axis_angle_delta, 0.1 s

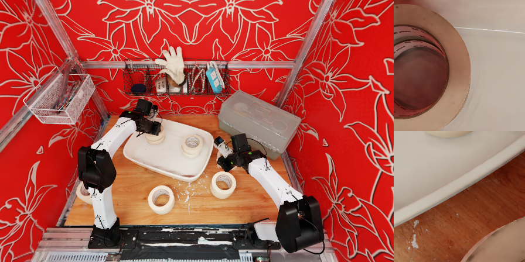R 309 -169 136, 43 40 -81, 65 -76 -3, 25. L 489 178 156, 48 -13 -87, -25 -97 1, 50. Camera -133 -54 880, 65 0 -76, 0 -100 0

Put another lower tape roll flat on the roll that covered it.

right position: 0.6 -5.3 1.6; rotation: 0.38 -0.81 0.45 5.5; gripper: 1.1
left position: 0.6 0.1 0.2; rotation: 0.40 -0.76 0.52 1.0; gripper: 5.1
